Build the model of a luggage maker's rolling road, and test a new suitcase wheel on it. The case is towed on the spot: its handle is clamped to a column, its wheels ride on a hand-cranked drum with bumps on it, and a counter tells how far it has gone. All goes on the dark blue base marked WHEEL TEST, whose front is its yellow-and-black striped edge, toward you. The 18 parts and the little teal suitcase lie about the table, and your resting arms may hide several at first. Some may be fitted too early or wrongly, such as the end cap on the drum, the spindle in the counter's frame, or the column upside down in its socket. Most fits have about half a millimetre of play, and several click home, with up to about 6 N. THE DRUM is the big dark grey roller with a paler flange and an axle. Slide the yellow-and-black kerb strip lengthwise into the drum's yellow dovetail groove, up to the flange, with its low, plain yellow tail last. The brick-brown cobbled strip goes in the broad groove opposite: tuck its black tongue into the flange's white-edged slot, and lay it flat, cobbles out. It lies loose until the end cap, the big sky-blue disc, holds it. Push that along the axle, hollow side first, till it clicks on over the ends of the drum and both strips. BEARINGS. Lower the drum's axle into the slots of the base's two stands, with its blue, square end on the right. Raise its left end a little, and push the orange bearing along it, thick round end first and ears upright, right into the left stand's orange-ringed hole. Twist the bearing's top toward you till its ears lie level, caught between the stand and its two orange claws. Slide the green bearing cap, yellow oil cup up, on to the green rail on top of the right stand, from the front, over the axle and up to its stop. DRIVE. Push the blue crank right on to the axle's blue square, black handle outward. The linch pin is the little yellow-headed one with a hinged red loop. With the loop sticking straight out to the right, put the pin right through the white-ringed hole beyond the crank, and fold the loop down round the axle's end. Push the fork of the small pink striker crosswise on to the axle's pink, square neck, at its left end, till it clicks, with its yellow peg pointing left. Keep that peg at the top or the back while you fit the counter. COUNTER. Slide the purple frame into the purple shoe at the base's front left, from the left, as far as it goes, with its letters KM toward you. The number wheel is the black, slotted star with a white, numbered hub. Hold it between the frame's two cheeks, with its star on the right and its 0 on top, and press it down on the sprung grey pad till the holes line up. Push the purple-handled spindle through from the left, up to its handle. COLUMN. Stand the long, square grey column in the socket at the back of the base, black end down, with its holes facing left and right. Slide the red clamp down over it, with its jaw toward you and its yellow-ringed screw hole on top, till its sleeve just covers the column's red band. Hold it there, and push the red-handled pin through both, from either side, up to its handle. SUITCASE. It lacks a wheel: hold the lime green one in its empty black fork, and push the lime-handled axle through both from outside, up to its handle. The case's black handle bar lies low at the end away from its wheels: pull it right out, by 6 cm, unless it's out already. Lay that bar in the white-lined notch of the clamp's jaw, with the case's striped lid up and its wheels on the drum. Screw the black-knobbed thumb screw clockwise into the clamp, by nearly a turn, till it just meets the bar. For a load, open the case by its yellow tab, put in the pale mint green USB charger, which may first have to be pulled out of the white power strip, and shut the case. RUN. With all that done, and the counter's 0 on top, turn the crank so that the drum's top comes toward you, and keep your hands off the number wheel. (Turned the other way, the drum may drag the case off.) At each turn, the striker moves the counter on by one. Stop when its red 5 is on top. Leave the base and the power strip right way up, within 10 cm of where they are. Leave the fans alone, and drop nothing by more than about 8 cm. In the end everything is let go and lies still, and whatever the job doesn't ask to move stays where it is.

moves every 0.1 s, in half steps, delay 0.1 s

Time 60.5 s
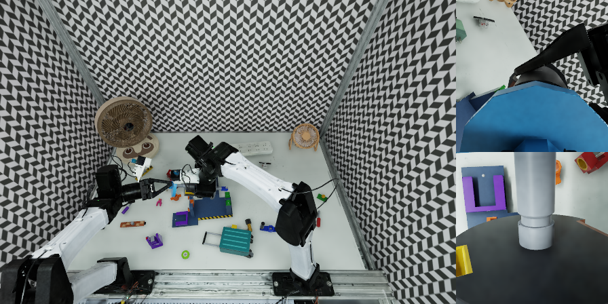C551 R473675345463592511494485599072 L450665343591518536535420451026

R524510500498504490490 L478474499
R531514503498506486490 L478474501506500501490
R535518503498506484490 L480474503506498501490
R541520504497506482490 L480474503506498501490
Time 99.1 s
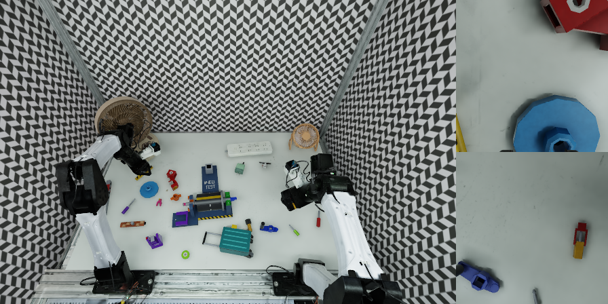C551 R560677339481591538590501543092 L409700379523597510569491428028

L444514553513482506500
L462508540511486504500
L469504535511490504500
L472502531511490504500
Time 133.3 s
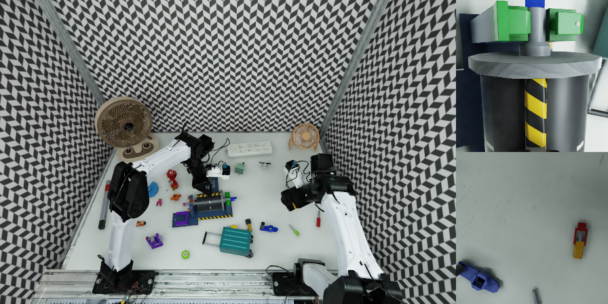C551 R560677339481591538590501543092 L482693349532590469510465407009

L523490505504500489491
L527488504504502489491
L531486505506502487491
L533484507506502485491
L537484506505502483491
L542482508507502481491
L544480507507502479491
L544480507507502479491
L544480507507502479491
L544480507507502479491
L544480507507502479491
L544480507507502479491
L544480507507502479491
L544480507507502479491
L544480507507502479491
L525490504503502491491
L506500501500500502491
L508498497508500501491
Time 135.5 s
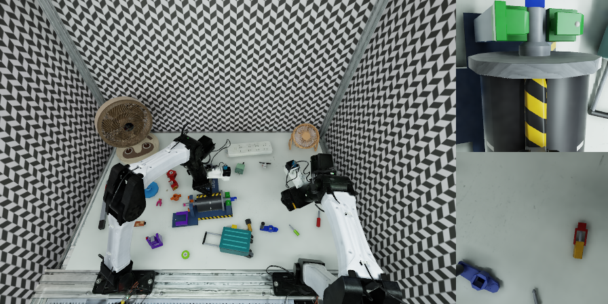C551 R560677339481591538590501543092 L483693348531592477512472405009

L510500488551498504491
L510500488551498504491
L511502490551498504491
L510504488551498504491
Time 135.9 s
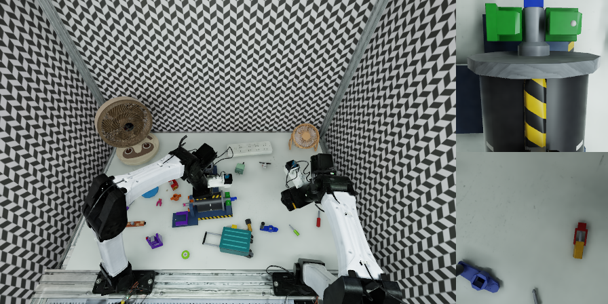C551 R560677339481591538590501543092 L483692345527596502513499401009

L508504489551498502491
L508506489551496502491
L508508489551496500491
L509508491551496500491
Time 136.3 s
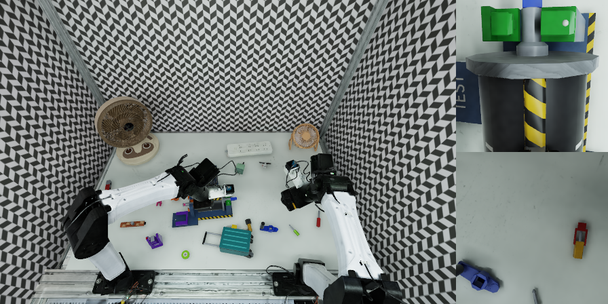C551 R560677339481591538590501543092 L483692342523593528513526404009

L509508491551498500491
L509510493551498500491
L509510493551498500491
L509512493551498500491
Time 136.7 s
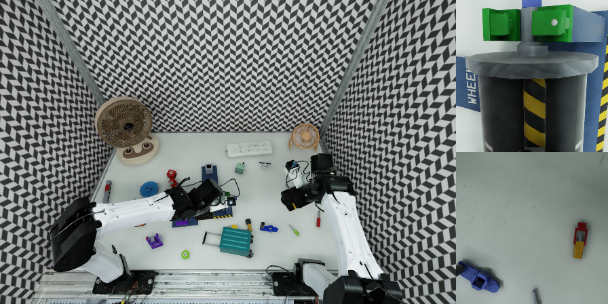C551 R560677339481591538590501543092 L484694339520583553512551415009

L507512495551498500491
L507512495548498499492
L508512497544500499492
L508508501534500499491
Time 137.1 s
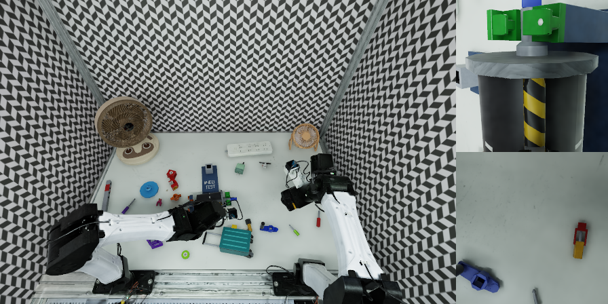C551 R560677339481591538590501543092 L484695337516566573511573432009

L508508501534500499491
L508510501536502498491
L507506503528502498492
L507504505524502496492
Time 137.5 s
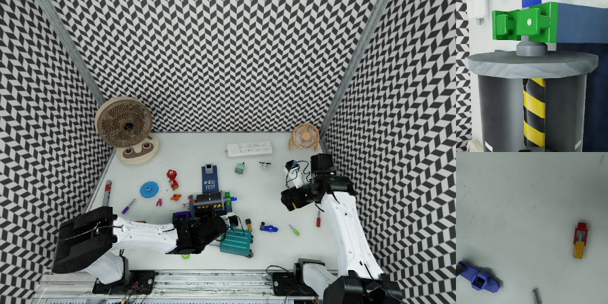C551 R560677339481591538590501543092 L484697335514550585510585448009

L507504505520502497491
L507502505514502496491
L507500507507502495491
L507498507501504496491
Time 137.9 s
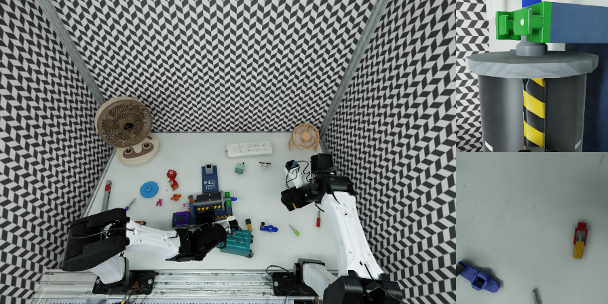C551 R560677339481591538590501543092 L484698335513541590508590458009

L507498507499504494491
L507498507499504494491
L507498507499504494492
L507498507499504494491
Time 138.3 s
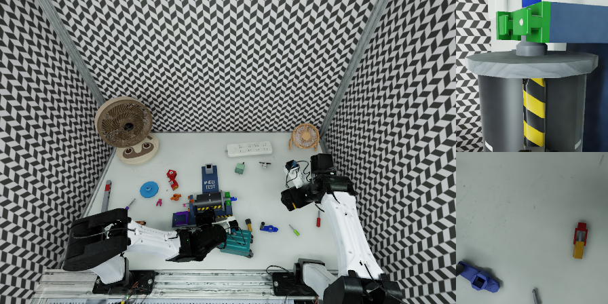C551 R560677339481591538590501543092 L484698335513540591508591458009

L507498507499504494491
L503498504499500496491
L498498502500498500491
L498498502500498500516
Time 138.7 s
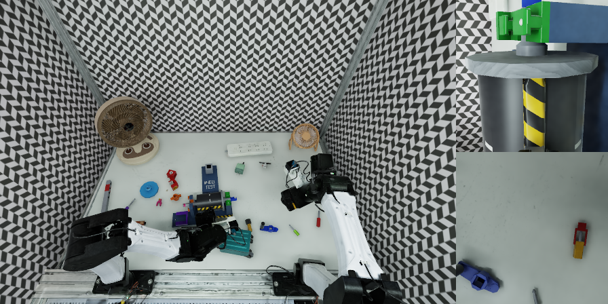C551 R560677339481591538590501543092 L484698335513540591507591459009

L498498502500500500516
L498496502500500498513
L493488509504496497500
L490484512504494497500
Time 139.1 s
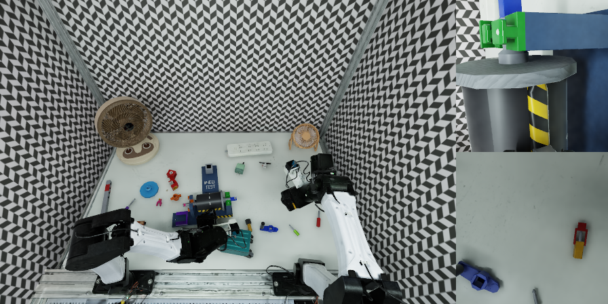C551 R560677339481591538590501543092 L486700333515543589505590456024

L490484512506494497500
L489478496504494497500
L491474481504496497500
L491472479503496495500
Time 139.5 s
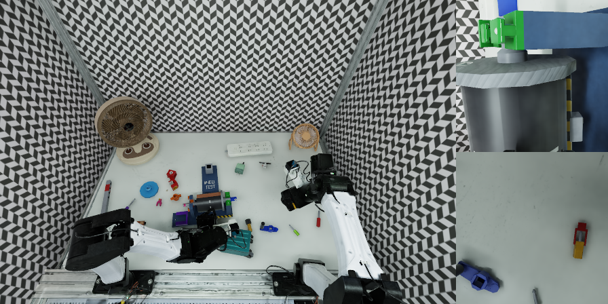C551 R560677339481591538590501543092 L485700333515543589504590456024

L492470477503496493500
L489474481503494495500
L487476484503492495500
L490476485503492495500
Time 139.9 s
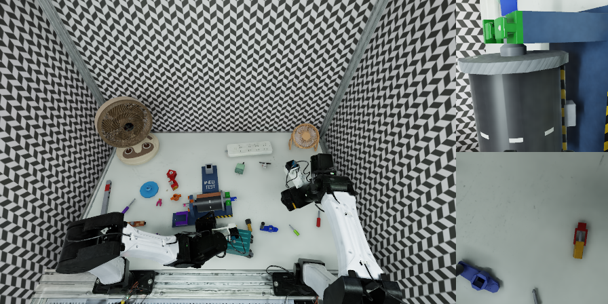C551 R560677339481591538590501543092 L485699329516543589504590456024

L490474487505492493500
L492470489505494493500
L492470489505494493500
L493472493505494493500
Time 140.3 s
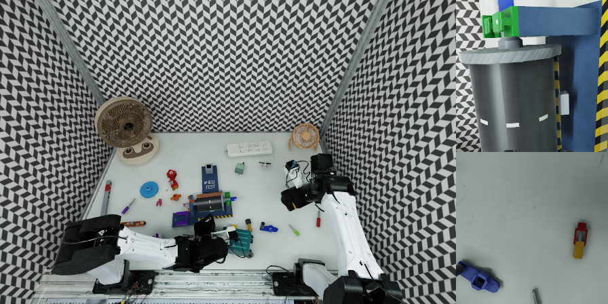C551 R560677339481591538590501543092 L484698326515543589503590456024

L493476497505494493500
L494478503505494493500
L497478505505494493500
L497478505505494493500
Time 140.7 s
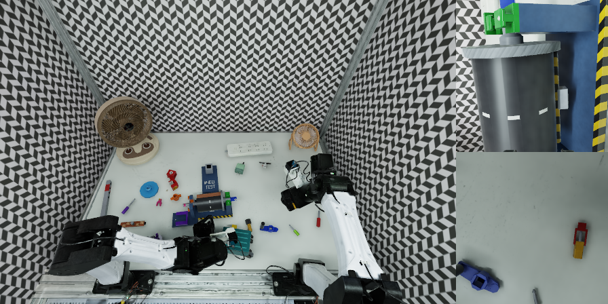C551 R560677339481591538590501543092 L484697325515543589504590456024

L497478505505494493500
L500480502503496493500
L500486502
L500494500
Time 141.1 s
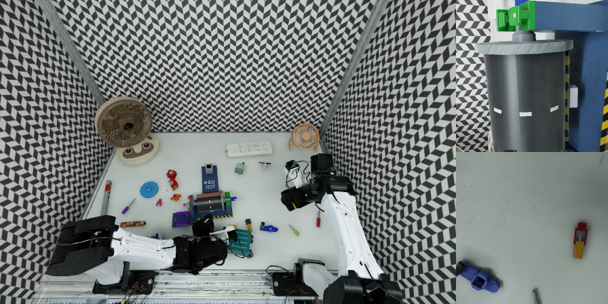C551 R560677339481591538590501543092 L484695325514541590507590458024

hold
hold
hold
hold
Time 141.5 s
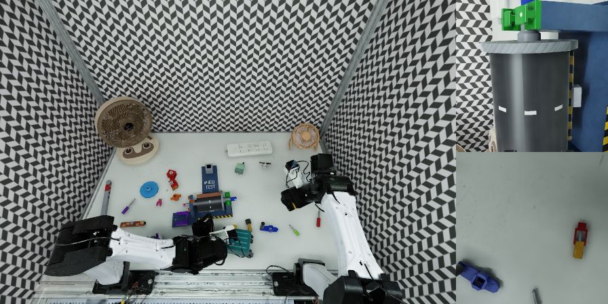C551 R560677339481591538590501543092 L483694325514541590507590458024

L487492518495498509500
L471484537489494518500
L455474550482494525500
L438474556475494532500
L445488537475498532500
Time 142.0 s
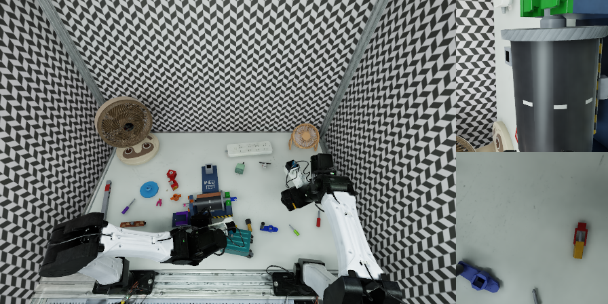C551 R560677339481591538590501543092 L480689331508544589506589455024

L439494524469502535500
L432498519465504538500
L428494517467502534500
L423490512464502530500
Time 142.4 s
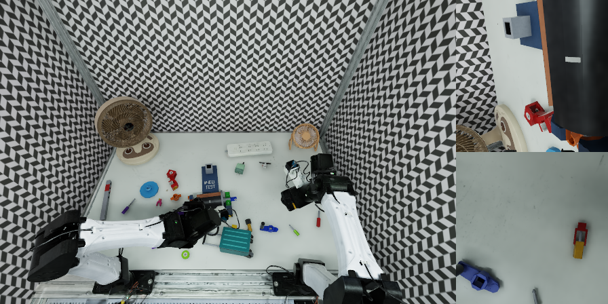C551 R560677339481591538590501543092 L471684337498554584497584446024

L420490504462504530500
L419492500462504528500
L414496493460502527500
L411502488455502525500
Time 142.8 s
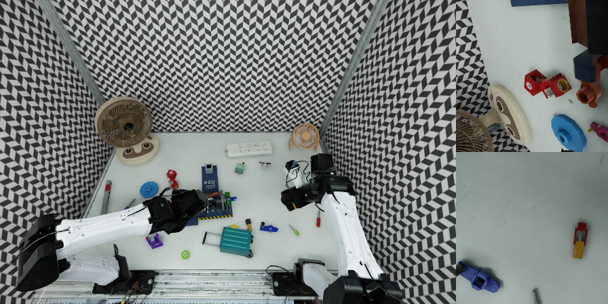C551 R560677339481591538590501543092 L459679341489564576491575435024

L417506485457504523500
L416510479454504519500
L414514471452504516500
L427514471455504511500
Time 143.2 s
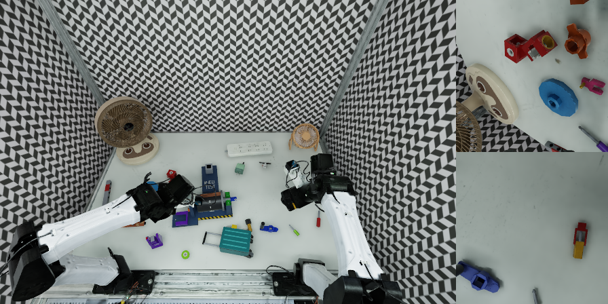C551 R560677339481591538590501543092 L445677341480575564488562423024

L428520467453504507500
L427524463448504504500
L440524467456506503500
L442528463453506497500
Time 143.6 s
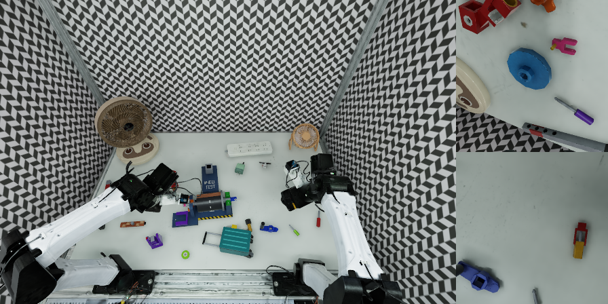C551 R560677339481591538590501543092 L432678339475584547489546412024

L441534457450506492500
L456528464458504490500
L458534462457506484500
L462542461456506477500
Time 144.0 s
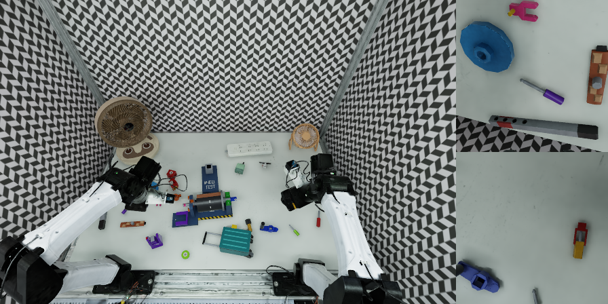C551 R560677339481591538590501543092 L421681336474592530494530405024

L449556461453502469500
L449568461454502463500
L462582461458506454500
L470586462464508449500
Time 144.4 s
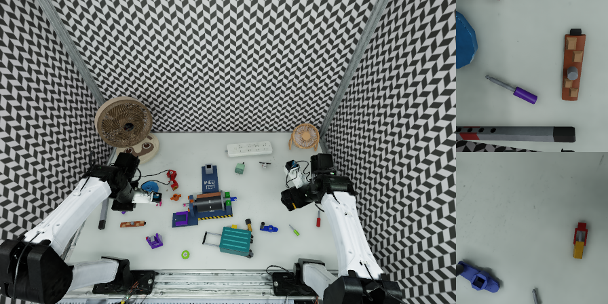C551 R560677339481591538590501543092 L409687333483598513503514401024

L492566473475512455500
L501556484487512457500
L504550487494510460500
L501552484494506460500
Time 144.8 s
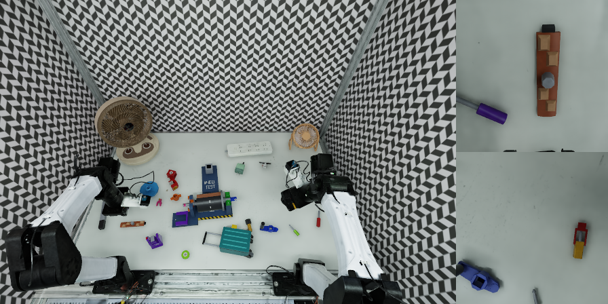C551 R560677339481591538590501543092 L402695330499600503506503400024

L500548486494504464500
L510536488497506470500
L512530488500506472500
L514528488500504474500
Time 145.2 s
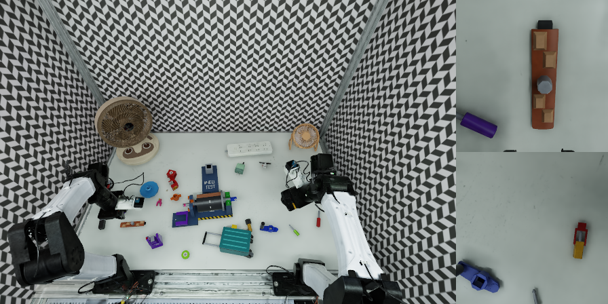C551 R560677339481591538590501543092 L399700329509600502508501400024

L512530484498502474500
L514530484496502474500
L514528484498502474500
L512528484498502474500
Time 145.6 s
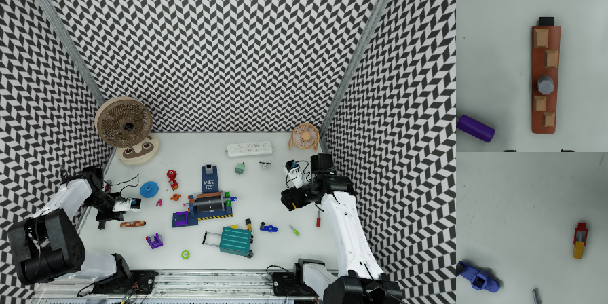C551 R560677339481591538590501543092 L397702329514599504509502400024

L516524483498502476500
L520520487497504478500
L524516488497504480500
L524514486495504481500
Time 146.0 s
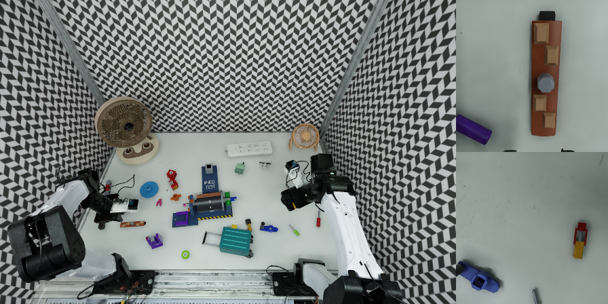C551 R560677339481591538590501543092 L396704328518598505509503400024

L524514486495502483500
L524514486495502483500
L520510487496502484500
L515506490496502490500
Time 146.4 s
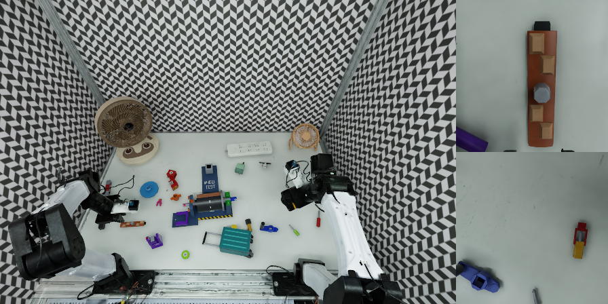C551 R560677339481591538590501543092 L397705328522598504508502400024

L509502493499500494500
L507500493
L503500493
hold
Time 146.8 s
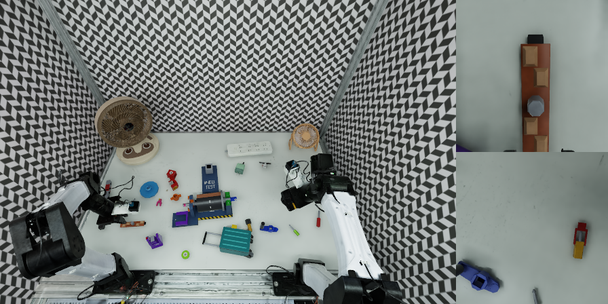C551 R560677339481591538590501543092 L399706327526597503508501400024

hold
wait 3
L504516501
L511530504
L511536508
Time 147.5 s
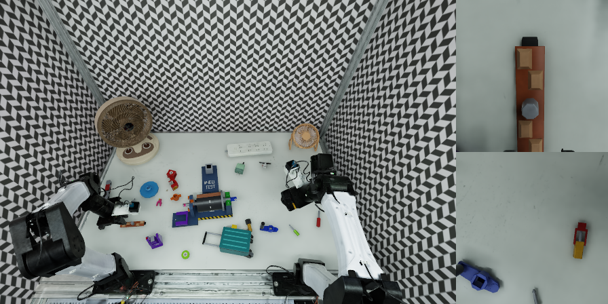C551 R560677339481591538590501543092 L399707326526596502508500400024

L506534515
L505532519
L505530517
L503528518
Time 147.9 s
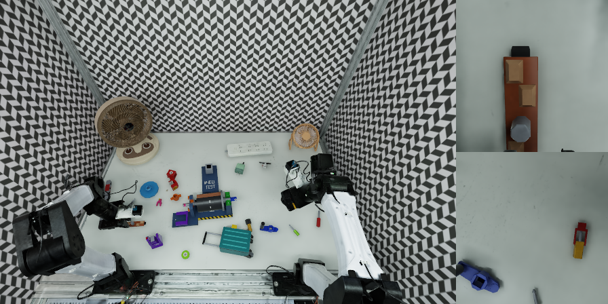C551 R560677339481591538590501543092 L401712325526596502509499400024

L503522518
L502522516
L504522516
L504524514
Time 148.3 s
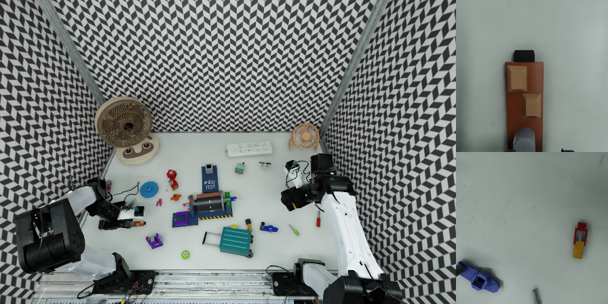C551 R560677339481591538590501543092 L401714325526597502509500400024

L504518514
L502512514
L502508510
L502508510
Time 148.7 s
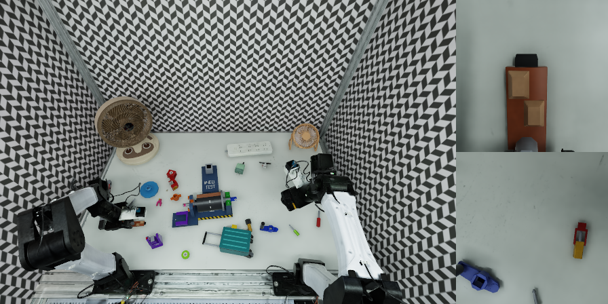C551 R560677339481591538590501543092 L401716326526597503509501400024

L501508508
L501506508
L501504506
hold
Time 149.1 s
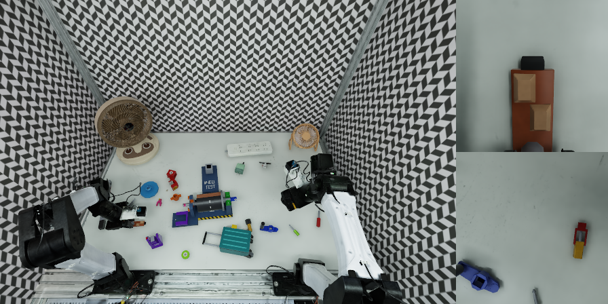C551 R560677339481591538590501543092 L402717327525597503509501400024

hold
hold
hold
hold
L500500498498502500476
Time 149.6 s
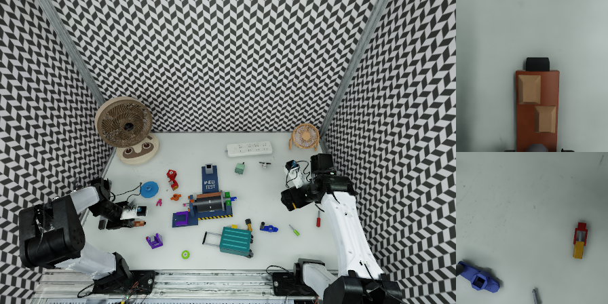C551 R560677339481591538590501543092 L402717327525597504509501400024

L500498498498502500476
L500498498498502500490
L500500498498502500490
L500500500500502500490
L500498500
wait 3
R486508502496490503460 L502476500
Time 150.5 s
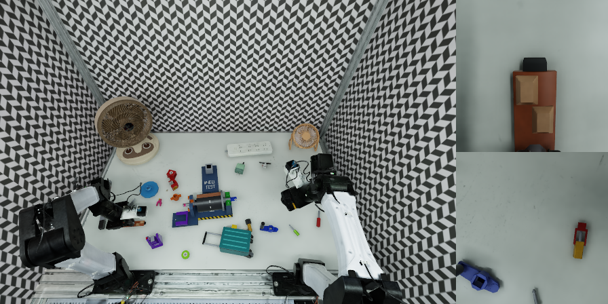C551 R560677339481591538590501543092 L402717327525597503509501400011

R475514506493480507460 L502452500
R463518510490470512460 L523434506500498500490
R455518511490464516479 L542424512
R453510511495464517489 L556430509
